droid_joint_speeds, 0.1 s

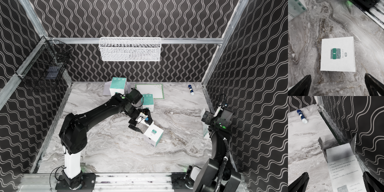R joints -30 66 43 -18 -1 0, 301 -476 161, 65 -37 -66, -49 -87 0, 92. L joints -43 113 98 -56 36 80, 262 -66 155, -21 -60 -77, -81 55 -20, 91. Camera -123 -47 895, 63 -1 -78, -1 -100 1

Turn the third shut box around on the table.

[0.00, 0.00, 0.00, 0.00, 0.00, 0.00, 0.00, -0.02, 0.00, -0.07, 0.07, -0.02, -0.02, 0.00]
